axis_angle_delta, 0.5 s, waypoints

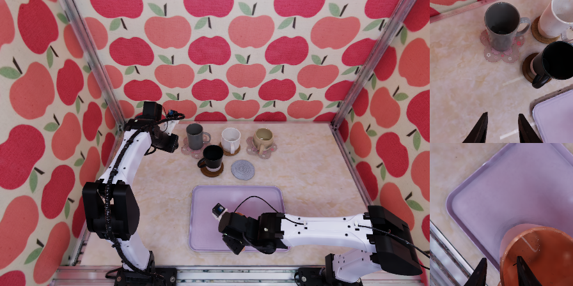R 125 28 98, 32 35 -88, 74 -67 1, 34. L 428 243 209, 47 -24 -85, -38 -93 5, 35. Camera -128 77 882, 64 0 -77, 0 -100 0

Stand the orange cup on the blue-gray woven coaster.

right position: 0.0 0.0 0.0; gripper: 3.5
left position: -1.7 4.3 -2.5; rotation: 0.51 0.35 0.79 6.4; gripper: 3.4
